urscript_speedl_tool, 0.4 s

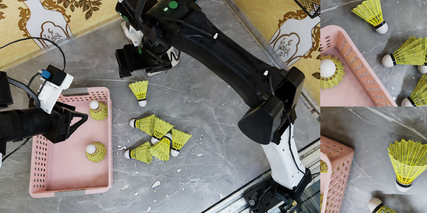R -58 578 298, -36 93 -2, 87 34 36, 83. L -198 552 172, 52 76 39, 81 -29 -50, 45. Camera 745, 0 95 33, 100 0 0

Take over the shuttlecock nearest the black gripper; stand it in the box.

speedl(in_tool([0.030, 0.005, 0.002, -0.08, -0.04, 0.12]), a=5) # right
rq_move(24) # right
speedl(in_tool([0.000, 0.000, 0.000, 0.00, 0.00, 0.00]), a=5) # left
rq_move(127) # left
